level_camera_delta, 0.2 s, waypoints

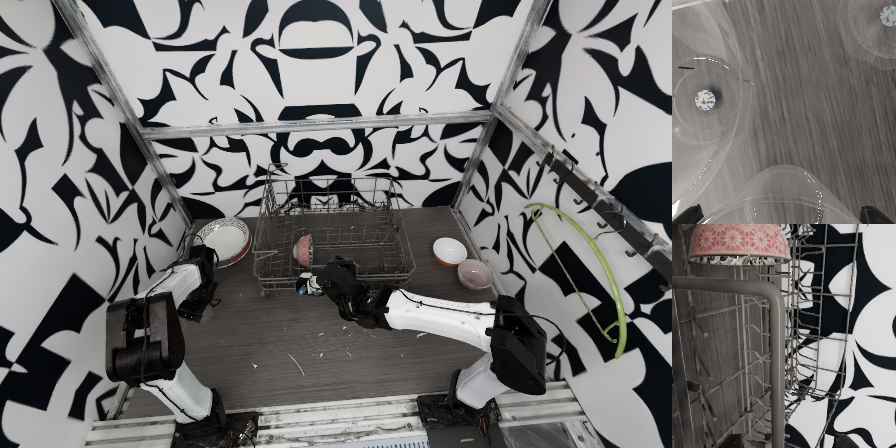R -4 647 450, -17 43 89, -3 -90 43, 37. L -439 805 409, -42 91 4, 14 2 99, 69. Camera 862, -1 73 69, 100 1 0

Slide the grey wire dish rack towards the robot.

R489502512501497501499 L501502501501500499486
